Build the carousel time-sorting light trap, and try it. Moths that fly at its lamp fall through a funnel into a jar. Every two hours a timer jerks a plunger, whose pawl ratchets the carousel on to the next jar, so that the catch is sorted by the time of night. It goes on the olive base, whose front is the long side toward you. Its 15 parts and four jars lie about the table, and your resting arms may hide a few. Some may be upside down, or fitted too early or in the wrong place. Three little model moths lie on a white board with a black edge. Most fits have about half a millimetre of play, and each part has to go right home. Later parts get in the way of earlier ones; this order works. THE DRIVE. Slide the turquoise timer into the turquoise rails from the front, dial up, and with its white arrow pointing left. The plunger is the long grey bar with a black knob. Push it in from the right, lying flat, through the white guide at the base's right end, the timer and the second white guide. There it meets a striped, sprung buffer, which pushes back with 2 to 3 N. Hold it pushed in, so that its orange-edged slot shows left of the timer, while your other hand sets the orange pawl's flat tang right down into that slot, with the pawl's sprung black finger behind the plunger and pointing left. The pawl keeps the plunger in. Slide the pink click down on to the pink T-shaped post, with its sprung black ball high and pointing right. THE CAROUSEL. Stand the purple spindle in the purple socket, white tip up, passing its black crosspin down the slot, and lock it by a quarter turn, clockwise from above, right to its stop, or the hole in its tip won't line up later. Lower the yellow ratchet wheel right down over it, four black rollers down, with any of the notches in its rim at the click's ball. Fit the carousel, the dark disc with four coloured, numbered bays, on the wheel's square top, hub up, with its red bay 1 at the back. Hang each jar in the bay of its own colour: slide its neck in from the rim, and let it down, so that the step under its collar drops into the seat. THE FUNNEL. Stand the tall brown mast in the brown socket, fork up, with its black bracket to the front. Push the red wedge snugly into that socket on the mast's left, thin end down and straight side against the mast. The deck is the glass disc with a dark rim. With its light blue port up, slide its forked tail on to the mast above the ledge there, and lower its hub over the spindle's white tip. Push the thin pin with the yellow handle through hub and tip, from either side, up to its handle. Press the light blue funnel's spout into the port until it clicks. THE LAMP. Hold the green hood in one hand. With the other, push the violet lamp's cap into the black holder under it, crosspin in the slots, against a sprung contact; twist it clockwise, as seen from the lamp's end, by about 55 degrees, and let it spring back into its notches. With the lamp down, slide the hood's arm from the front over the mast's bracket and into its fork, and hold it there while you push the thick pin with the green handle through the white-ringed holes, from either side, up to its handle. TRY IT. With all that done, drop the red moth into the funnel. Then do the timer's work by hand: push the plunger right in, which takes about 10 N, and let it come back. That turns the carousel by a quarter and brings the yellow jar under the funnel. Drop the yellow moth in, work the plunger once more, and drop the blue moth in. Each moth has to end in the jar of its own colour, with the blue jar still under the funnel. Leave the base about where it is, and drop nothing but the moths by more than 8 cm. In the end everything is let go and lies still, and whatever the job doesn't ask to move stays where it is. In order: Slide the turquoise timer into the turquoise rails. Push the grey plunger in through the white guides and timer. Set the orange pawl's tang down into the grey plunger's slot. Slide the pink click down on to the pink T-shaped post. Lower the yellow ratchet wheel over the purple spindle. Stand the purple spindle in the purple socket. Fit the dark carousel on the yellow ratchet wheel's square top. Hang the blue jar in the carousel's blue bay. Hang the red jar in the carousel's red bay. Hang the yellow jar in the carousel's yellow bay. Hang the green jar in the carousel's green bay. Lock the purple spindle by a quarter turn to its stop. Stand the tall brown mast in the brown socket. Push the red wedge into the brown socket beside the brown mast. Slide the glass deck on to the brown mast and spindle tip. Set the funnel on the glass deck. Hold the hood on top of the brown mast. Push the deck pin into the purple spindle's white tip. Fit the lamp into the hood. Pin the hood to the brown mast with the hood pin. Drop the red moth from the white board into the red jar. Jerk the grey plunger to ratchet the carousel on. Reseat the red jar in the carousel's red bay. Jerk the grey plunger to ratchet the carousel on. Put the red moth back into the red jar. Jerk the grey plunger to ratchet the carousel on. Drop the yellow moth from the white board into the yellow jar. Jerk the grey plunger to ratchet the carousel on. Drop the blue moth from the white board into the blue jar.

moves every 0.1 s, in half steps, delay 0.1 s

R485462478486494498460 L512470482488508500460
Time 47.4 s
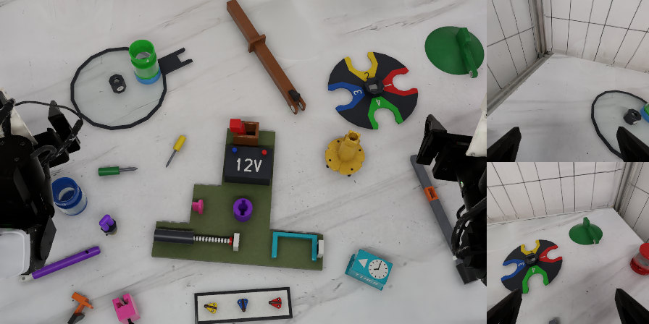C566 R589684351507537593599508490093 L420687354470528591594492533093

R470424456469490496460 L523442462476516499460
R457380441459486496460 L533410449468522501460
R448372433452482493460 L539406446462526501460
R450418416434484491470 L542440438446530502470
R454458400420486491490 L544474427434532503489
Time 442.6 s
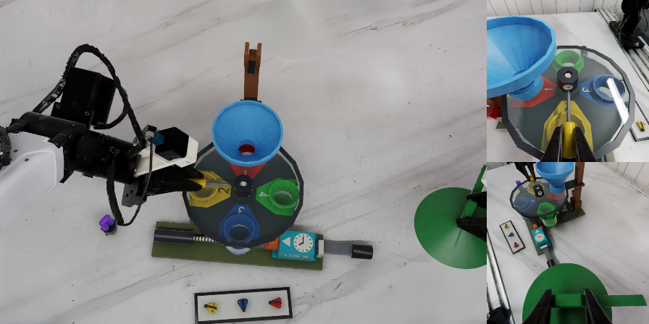C566 R575660304433562541552500585031 L489680322587548492491499400011

hold
R502504500
R502504500
R502504500
R502504500
R502504500
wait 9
L502498500
hold
L502498502
L502498502
L504498501
L504498501
L504498501
L504496501
L506496503
L506496503
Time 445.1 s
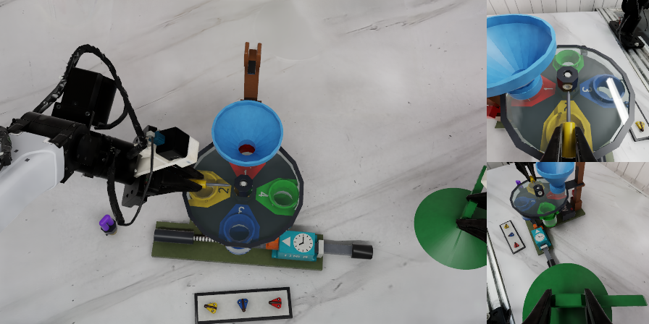C566 R575660304433562541552500585031 L489681322587548492492498400011

L505496503
L505496503
L505496503
L505496503
L505496503
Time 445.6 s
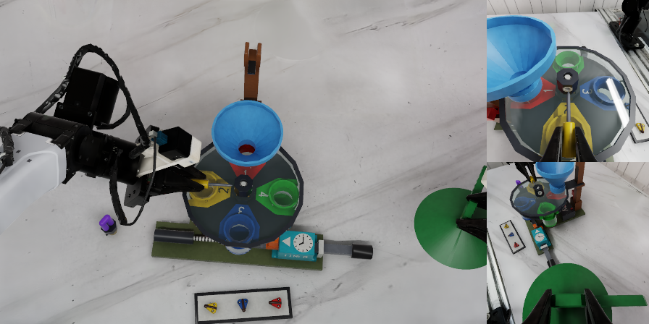C566 R575660304433562541552500585031 L490680322587548492492499400011

L503498504
L502498502
L502498502
L504498501
L504498499
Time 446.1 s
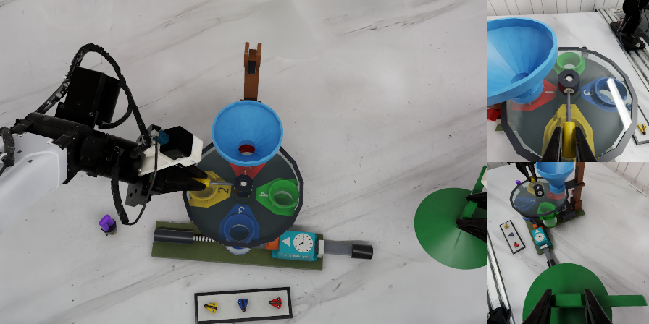C566 R575660304433562541552500585031 L491680322587548492492499400011

L508498501
L512498500
L514500500
L516500500
L516498500
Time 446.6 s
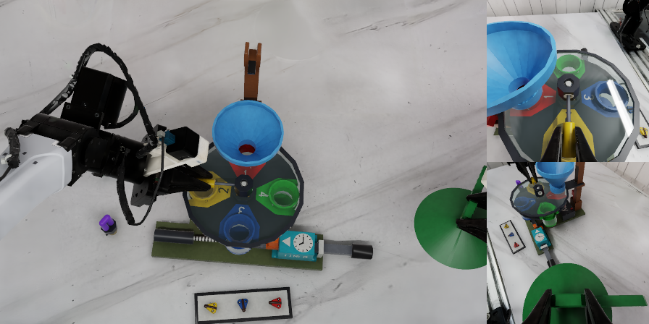C566 R575660304433562541552500585031 L493680322587549492491499400011

L514498500
L514498500
L516498500
L516498500
L516498500
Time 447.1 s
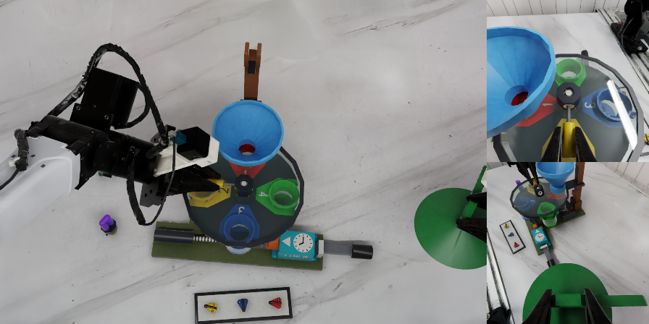C566 R575660304433562541552500585031 L496680322587549492491499400011

L516498498502500498490
L516498498
L518496497
L500500500500500500490
L500500500
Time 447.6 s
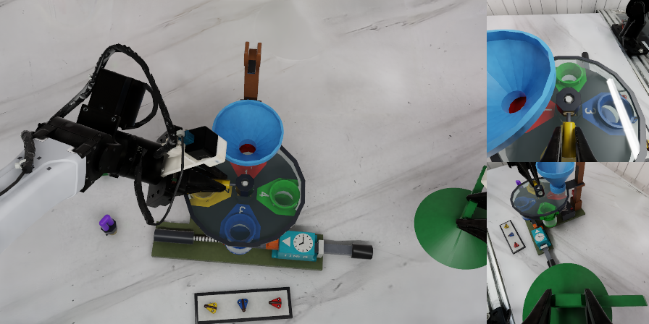C566 R575660304433562541552500585031 L498680321587549492492498400011

hold
hold
L502500498498498498509
L505500495495496497500
L509500495497498496500
L515498494
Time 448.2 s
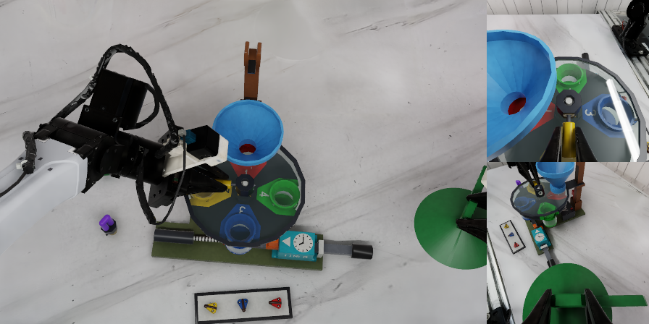C566 R575660304433562541552500585031 L498680321587549492493496400011

L500500500500500500500
hold
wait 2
L504500497504500497500
L508500497505500495500
L514500496505502495500
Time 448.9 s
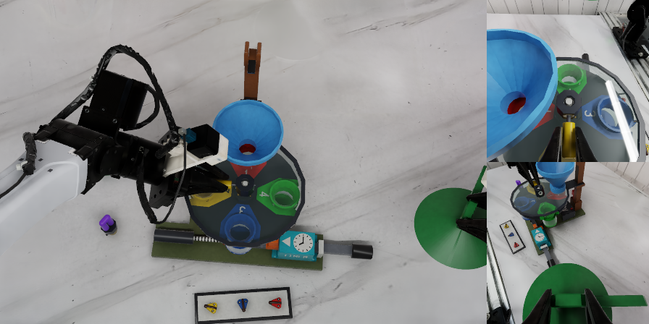C566 R575660304433562541552500585031 L498680321587549492494495400011

L518498496505502495500
L523498495503502495500
L527496494503504495500
L523498495503502495500
L516498496
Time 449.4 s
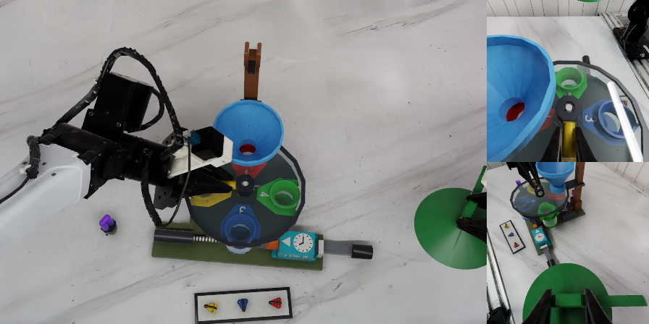C566 R575660304433562541552500585031 L500680321587548493494496400011

L516498496503502495500
L516498496503504495500
L516498496503504495500
L516498496503504495500
L516498496503504495500
L516498496503504495500
L516498496503504495530
L516498496503504495530
